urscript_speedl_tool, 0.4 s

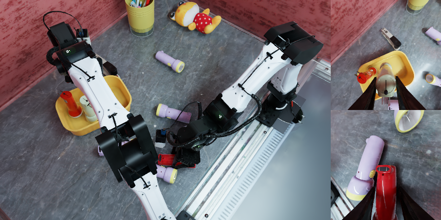R 32 841 315, -52 83 -19, 3 24 97, 45. L -233 672 526, -11 85 51, 99 6 10, 35. Camera 862, 0 86 51, 100 0 0

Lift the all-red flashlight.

speedl(in_tool([0.001, -0.001, -0.001, 0.01, 0.01, -0.01]), a=5) # right
rq_move(140) # right
speedl(in_tool([0.000, 0.001, 0.000, 0.00, 0.00, 0.00]), a=5) # left
rq_move(255) # left
